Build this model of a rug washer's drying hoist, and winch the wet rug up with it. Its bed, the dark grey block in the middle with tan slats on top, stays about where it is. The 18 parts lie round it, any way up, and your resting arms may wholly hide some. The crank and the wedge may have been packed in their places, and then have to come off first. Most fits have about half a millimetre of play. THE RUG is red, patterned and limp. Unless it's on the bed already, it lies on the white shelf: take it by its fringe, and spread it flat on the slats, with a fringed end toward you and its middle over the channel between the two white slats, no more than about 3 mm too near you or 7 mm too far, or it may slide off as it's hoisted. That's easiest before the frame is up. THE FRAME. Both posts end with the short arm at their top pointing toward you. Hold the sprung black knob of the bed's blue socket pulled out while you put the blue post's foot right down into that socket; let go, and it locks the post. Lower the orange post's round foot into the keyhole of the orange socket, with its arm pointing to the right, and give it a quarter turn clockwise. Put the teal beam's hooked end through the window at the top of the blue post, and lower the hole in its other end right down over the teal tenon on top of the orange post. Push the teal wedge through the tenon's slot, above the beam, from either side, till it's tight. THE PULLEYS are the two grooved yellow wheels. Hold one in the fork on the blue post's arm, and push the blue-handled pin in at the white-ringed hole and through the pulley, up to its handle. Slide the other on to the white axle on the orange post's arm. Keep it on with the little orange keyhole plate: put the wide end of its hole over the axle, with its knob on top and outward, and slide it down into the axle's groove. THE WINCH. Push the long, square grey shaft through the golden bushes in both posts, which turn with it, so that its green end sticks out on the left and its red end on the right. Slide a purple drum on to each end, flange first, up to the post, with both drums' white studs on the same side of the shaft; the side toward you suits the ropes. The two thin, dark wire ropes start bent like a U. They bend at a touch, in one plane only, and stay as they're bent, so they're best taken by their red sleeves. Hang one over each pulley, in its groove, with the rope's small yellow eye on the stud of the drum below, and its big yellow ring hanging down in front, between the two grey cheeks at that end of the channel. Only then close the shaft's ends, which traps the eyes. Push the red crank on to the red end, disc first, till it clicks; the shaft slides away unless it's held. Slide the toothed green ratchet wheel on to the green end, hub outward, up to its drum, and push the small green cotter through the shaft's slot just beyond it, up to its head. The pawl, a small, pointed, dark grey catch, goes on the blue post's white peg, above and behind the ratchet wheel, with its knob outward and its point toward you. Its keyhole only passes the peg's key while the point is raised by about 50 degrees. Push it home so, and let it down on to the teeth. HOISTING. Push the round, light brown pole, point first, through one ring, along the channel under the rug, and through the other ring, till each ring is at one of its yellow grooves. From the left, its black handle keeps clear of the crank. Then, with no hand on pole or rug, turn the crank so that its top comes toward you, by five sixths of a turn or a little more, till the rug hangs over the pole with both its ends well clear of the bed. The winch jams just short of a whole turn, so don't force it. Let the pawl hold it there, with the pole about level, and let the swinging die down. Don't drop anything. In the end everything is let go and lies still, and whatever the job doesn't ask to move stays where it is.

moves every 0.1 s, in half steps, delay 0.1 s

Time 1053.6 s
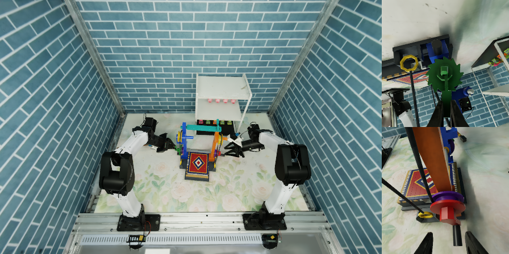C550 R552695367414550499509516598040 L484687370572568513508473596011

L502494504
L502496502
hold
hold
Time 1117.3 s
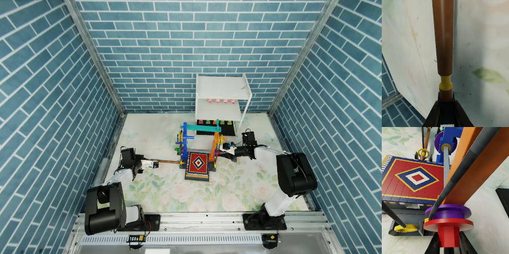C550 R543700367416551519508478597024 L428713360503576565492565425018

R500500500484500501490 L502512504
R500500500484500501490 L502512502
R498500500486500501490 L500510502
R498500498490500503490 L500508500
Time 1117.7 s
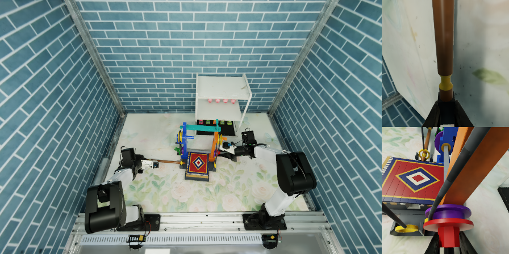C550 R543700367416551517508481598024 L428714360504576565492565425018

R498498498492500503490 L502508500
R498498500492500503490 L502510500
R498498498494500502490 L500510498
R498498500 L500508496
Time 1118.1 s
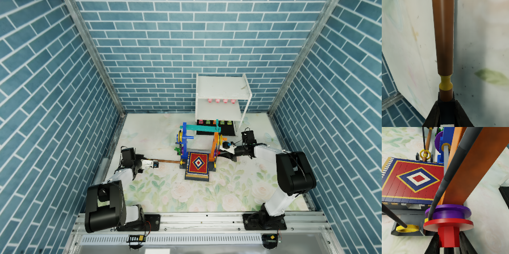C550 R543700367416551516508483598024 L428714361504575566492566425018

L502508494
L502506494
L500504496
hold
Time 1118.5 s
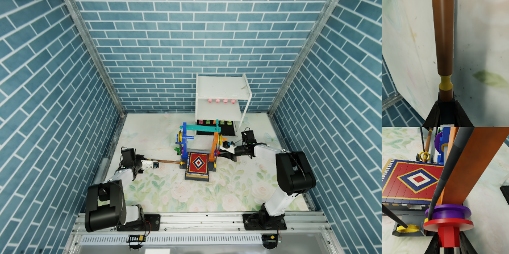C550 R543700367416551515508485598024 L428715361504575566492566425018

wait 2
L500498498
L500496498
L502494498
L502492498
L506490498
L508490499
L514490499
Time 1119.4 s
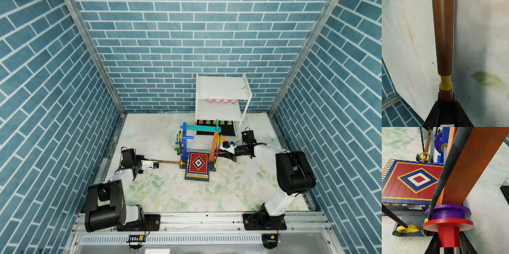C550 R543700367415551515509485598024 L429715360504576565492565425018

L516490499
L512490499
L510492497
L512496495
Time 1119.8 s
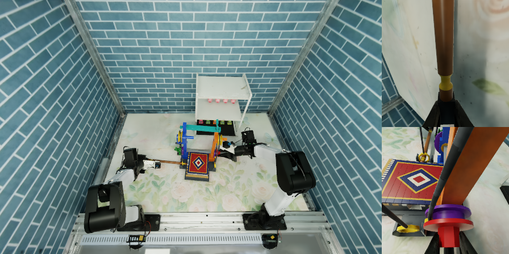C550 R543700367415551515509485598024 L432714361505575566490566425018

L510496495
L510496493
L510496493
L510496493
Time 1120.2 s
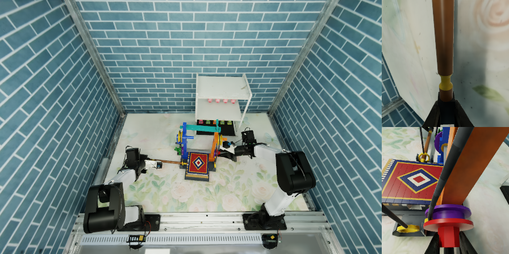C550 R543700367415551515509485598024 L434714361505575566490566425018

L512498493
L514498493
L514498493
L510498493
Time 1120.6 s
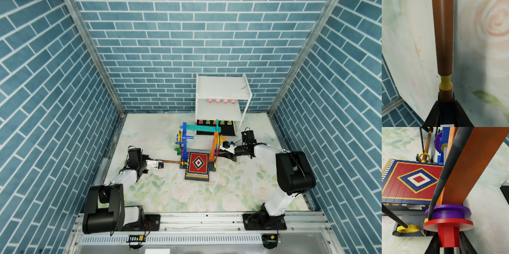C550 R543700367415551515509485598024 L436714360504575565491566425018

L504498494
L502498494
L502496496
L502496496
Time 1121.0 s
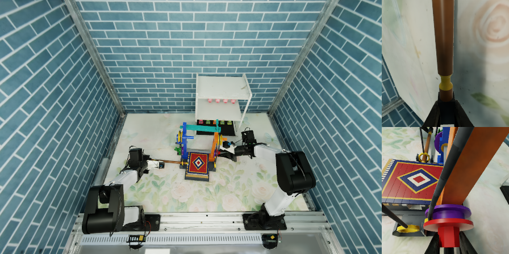C550 R543700367415551515509485598024 L436714360504576565491565425018

L500496496
hold
hold
hold
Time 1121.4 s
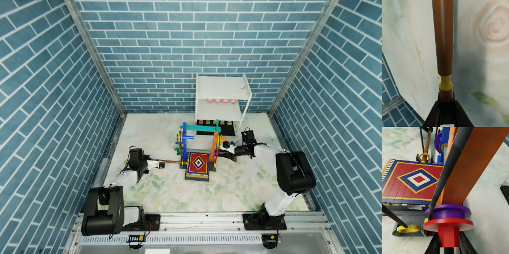C550 R543700367415551515509485598024 L436713360503575566491566425018

hold
hold
hold
L512500499
L524500498
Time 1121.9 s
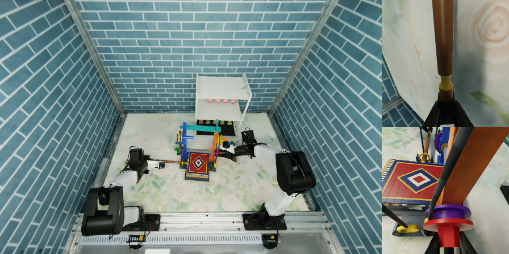C550 R543700367415551515509485598024 L436713359503576565492565425018

L536500498
L540500497
L546500497
L552502497
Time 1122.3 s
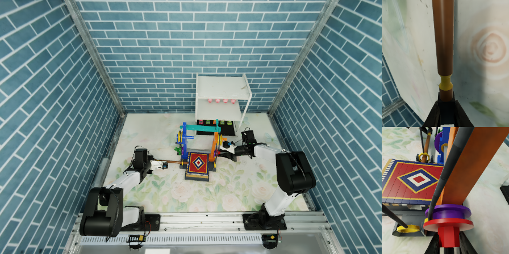C550 R543700367415551515509485598024 L442713359503575565491566425018

L554502494
L554502494
L554502496
L554502496
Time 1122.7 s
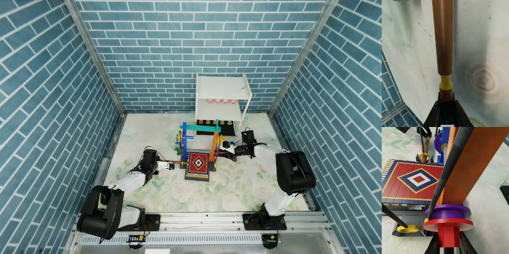C550 R543700367415551515509485598024 L451713358504575566491566425018

L536502500
L534502502
L534502502
L538502503
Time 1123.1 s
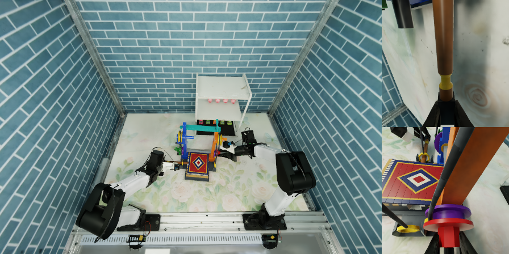C550 R543700367415551515509485598024 L457713357503575566492566426018

L530504504
L524504502
L520502503
L526502502
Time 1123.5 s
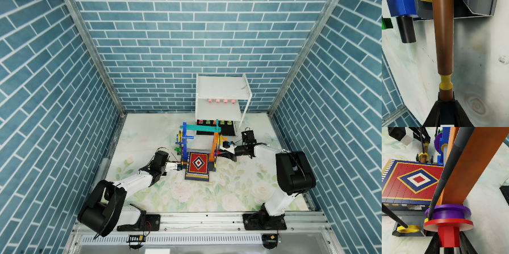C550 R543700367415551515509485598024 L461713357503575566492566426018

L532502502498502498490
L536502502
L542502501498506494490
L542502501498508494490
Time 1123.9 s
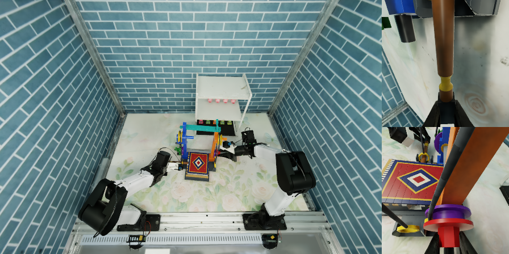C550 R543700367415551515509485598024 L461713357499574567492567426018

L542502501497508492490
L534502502497508492490
L530502502495508492490
L530502502495508492490
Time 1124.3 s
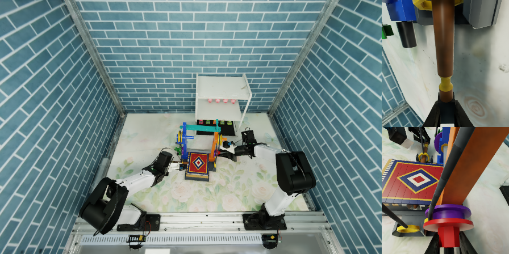C550 R543700367415551515509485598024 L462713357498574567492567426018

L530502502495508492490
L526500502498508494490
L512500501498506496490
L506500500
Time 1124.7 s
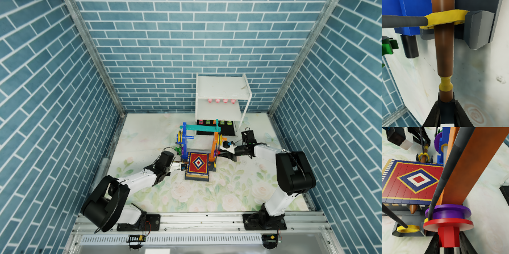C550 R543700367415551515509485598024 L465713357502575566493566425018

L506500500
L504500500
hold
hold
hold
